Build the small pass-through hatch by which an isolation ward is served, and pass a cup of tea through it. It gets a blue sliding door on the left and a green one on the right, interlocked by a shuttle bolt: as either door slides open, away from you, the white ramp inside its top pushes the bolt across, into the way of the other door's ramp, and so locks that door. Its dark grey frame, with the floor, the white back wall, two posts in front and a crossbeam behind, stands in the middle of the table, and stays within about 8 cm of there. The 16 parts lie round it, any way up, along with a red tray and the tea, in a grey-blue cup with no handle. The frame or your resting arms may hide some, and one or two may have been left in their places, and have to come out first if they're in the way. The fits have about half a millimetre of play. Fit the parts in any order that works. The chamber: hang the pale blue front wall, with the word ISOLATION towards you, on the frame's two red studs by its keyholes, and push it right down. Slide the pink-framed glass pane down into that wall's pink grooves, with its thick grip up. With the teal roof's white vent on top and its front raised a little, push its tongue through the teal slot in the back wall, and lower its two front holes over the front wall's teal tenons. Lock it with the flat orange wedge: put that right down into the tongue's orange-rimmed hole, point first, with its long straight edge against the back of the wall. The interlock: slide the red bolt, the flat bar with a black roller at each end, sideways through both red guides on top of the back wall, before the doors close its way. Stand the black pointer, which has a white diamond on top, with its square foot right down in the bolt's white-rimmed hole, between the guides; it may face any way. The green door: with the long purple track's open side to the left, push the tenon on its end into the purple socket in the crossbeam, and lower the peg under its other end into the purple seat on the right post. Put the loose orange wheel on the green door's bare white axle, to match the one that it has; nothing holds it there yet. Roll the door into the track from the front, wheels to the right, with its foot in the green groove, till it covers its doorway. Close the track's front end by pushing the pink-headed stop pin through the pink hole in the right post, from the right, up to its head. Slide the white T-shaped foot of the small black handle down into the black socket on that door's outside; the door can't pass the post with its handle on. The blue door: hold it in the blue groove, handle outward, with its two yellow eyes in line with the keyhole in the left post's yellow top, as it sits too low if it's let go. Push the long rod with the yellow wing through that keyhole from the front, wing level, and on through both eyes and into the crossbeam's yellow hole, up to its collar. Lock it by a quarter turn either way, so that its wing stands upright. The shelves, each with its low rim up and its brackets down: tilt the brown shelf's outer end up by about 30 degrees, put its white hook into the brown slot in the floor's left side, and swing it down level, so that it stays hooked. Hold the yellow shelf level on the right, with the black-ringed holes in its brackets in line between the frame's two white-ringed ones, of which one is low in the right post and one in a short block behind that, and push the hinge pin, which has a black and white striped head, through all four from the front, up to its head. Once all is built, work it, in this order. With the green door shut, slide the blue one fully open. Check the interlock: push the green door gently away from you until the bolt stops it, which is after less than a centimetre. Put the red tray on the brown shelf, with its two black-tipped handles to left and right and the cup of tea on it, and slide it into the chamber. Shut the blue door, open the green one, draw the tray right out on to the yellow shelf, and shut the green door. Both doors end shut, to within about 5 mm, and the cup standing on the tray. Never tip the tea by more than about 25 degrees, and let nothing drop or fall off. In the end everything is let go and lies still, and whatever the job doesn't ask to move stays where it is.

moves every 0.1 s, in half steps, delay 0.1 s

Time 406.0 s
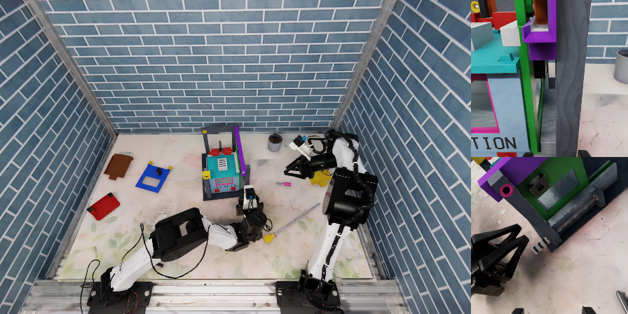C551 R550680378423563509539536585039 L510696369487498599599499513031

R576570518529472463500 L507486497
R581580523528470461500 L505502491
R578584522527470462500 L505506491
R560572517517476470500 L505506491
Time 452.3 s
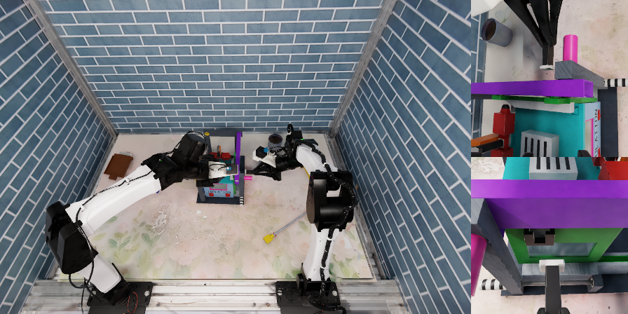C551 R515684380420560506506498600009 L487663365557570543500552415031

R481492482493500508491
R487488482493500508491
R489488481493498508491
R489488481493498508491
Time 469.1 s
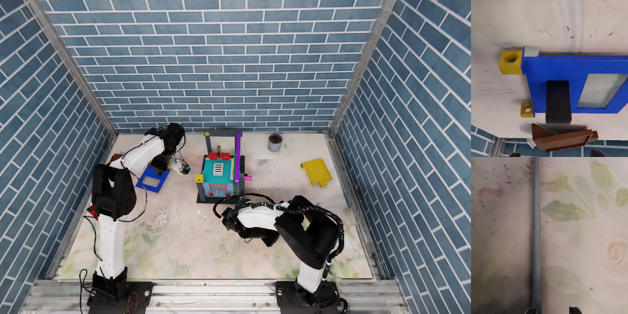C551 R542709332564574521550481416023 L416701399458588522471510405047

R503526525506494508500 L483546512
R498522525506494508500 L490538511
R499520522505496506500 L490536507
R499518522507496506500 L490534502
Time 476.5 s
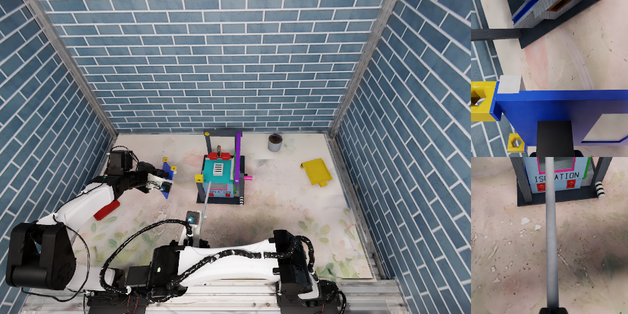C551 R469671310506574567599502488007 L427685378544566561472575440022

R452530495497488497493 L519428507539516476490
R464518508496492502493 L519428507541516475490
R473508514496494506493 L519426507541518475490
R479506516496496506493 L517424508542518472490
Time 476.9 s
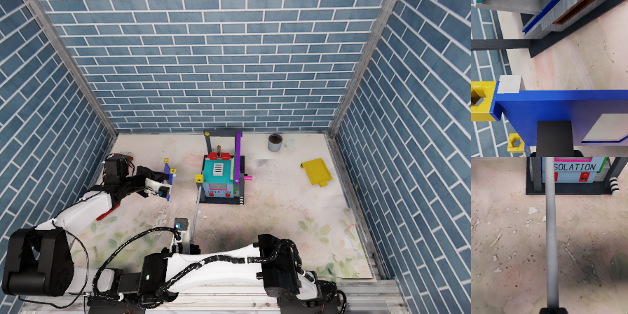C551 R464675309506574567600497494007 L427686375553557563476581447022

R482506519496498506493 L517422508542518472490
R487506519496500506493 L516422506541518470490
R489506520496500506493 L513422505540518471490
R491508519498500505493 L512422503540518473490
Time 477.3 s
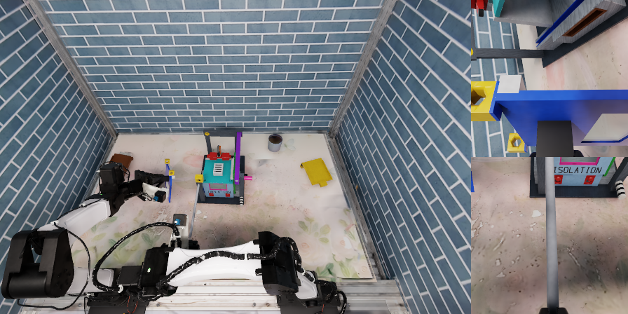C551 R464676313506574567600497494007 L427686373563543565485588455022

R492508521497498508493 L510424502540520473490
R490504522497498508493 L508428499539520474490
R490498516498498510493 L505432496537522475490
R486488508497500512493 L504438494535522475490
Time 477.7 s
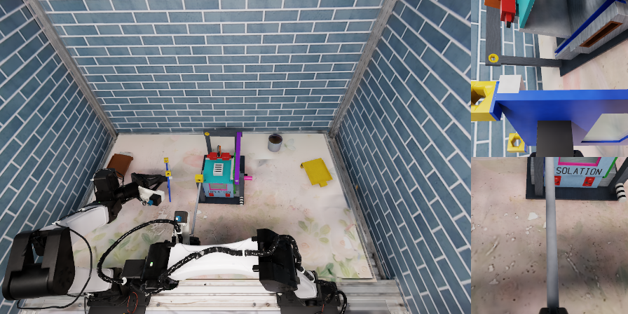C551 R464678316508574566600495494007 L426684372569531565492593464022

R490488502499500512493 L505440487534524478490
R491486500499500512493 L504442480534526478490
R489486500499500512493 L506440475534526483490
R489486500499500512493 L506442473534524487490
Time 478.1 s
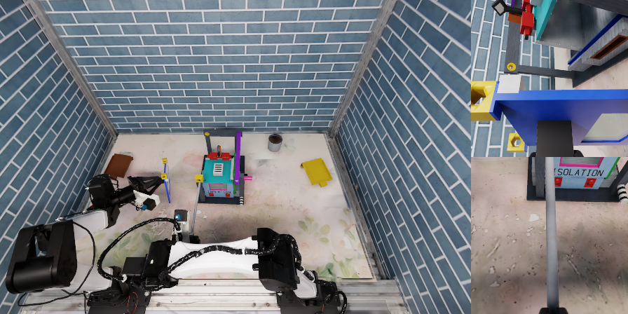C551 R463678316507574566600495494007 L425683368577518562501596471022

R492488501499500512493 L508444474532522492490
R494488501498500510493 L508450483526518495490
R498490501499500507493 L507456486523516496490
L507462486521514497490
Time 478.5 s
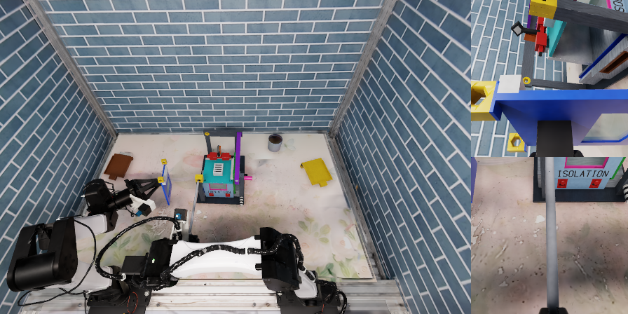C551 R462676316503575566600501494007 L425680364582510557503598479022

R502506499 L504466485519512498490
R502508499 L504468485517512499490
R502506499 L503466488518510501490
L504468494515508500490
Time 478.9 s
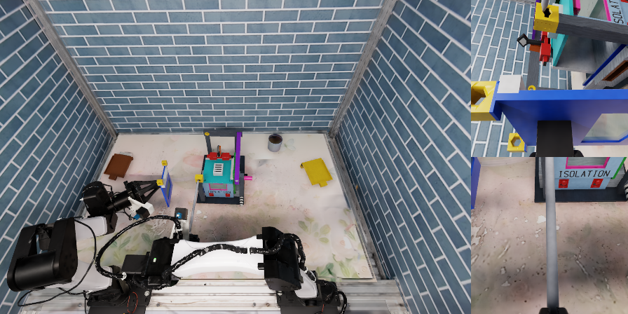C551 R462676316503575566600501495007 L425680362584508554503598481022

L503468497515506500490
L501468502513504501490
L501470502513504501490
L500472504512504501490
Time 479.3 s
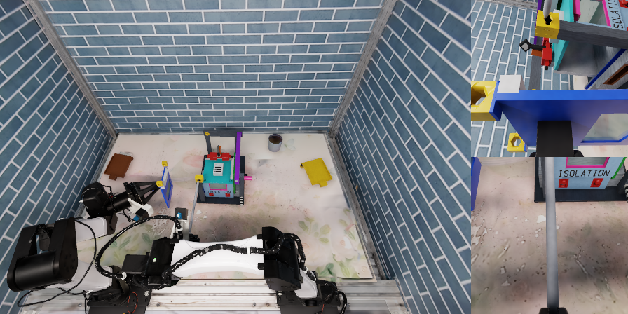C551 R462676316503575566600501495007 L426680361584507553503598483022

L500472504512504501490
L500474504509502500490
L498476505509502500490
L498478505507500501490
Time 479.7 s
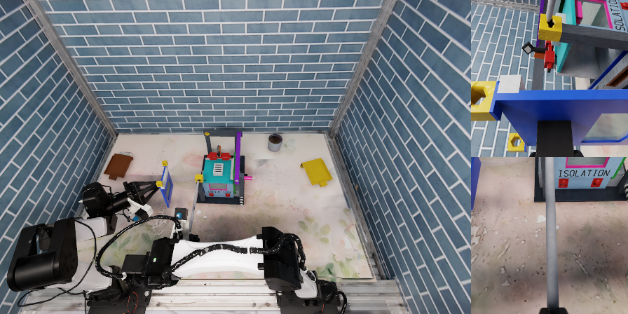C551 R462676316503575566600501495007 L426678361585505552503599485022

L498484505507500501490
L499490503
hold
hold
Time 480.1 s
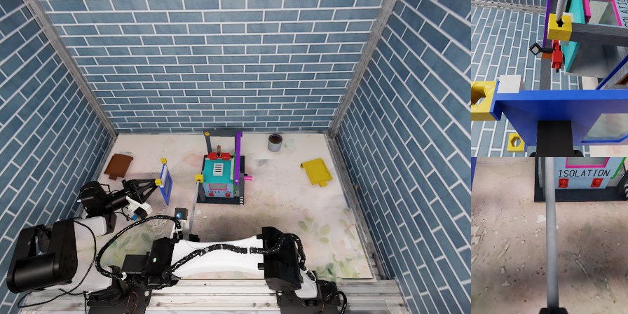C551 R462676316503575566600501495007 L426676361585504552503599488022

hold
R502504499497500499493
R501504497
R501504497
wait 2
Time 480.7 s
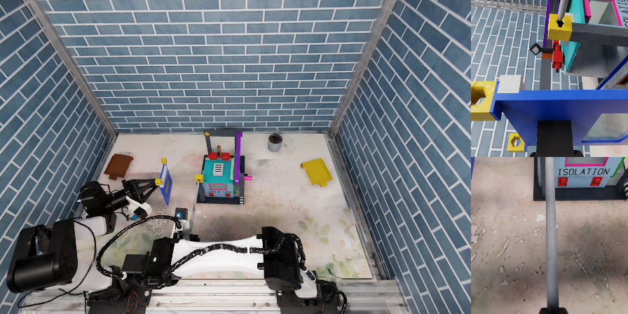C551 R463677316503576565600501494007 L426676361585504552503599488022

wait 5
R501500502
R501500506
R500500509
R500498511
R499496512
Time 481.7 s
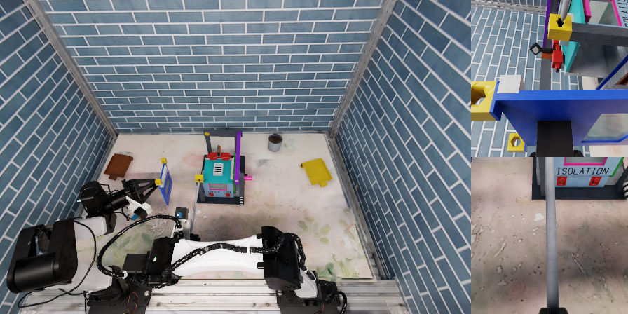C551 R463677317505576565600499494007 L426676361585504552503599488022

R496496511
R495496509
R495496509
R497494508
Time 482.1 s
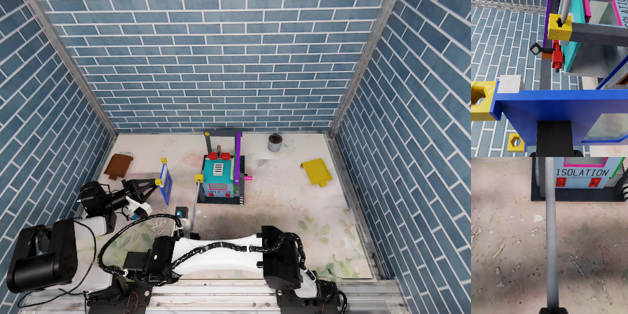C551 R463677317504576565600498495007 L426676361585504552503599488022

R497494508
R497494508
R497496508
R497494508
R496494506
R496494506
R498496505
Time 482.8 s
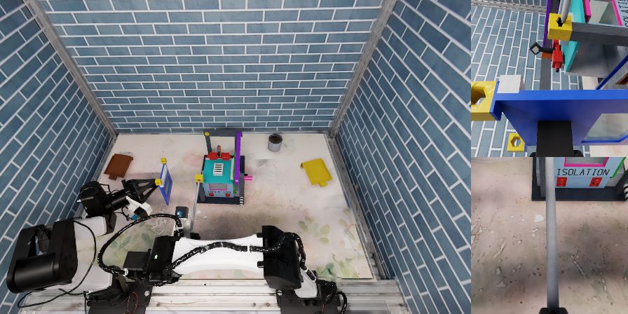C551 R463677317504576565600499495007 L426676362585504552503599488022

R498496505
R498498505
R498498505
R498498505
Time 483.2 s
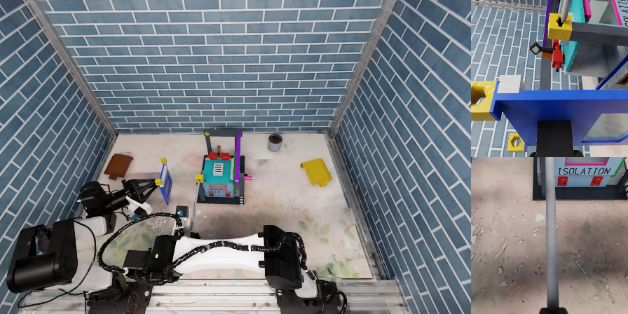C551 R463677318503576564600500495007 L426676362585504552503599488022

R500498504
R500498504
R500498504
R500500491
R502500484
R502500486
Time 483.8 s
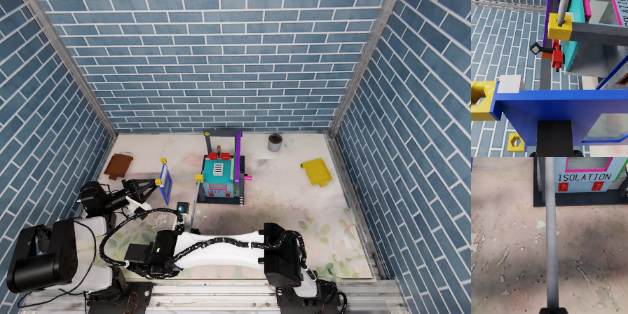C551 R463677320503576565600502493007 L426676362585504552503599488022

R503500488
R503500492
R503500497
hold
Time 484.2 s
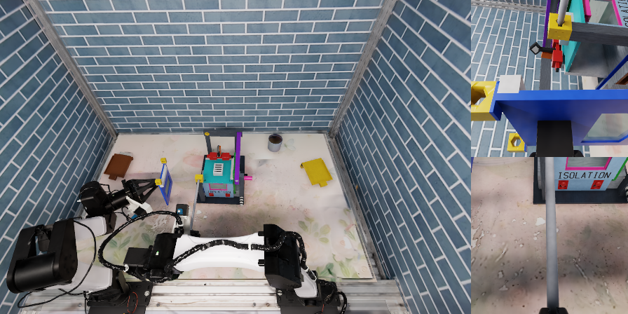C551 R463677319503576565600500495007 L426676362585504552503599488022

hold
hold
hold
hold
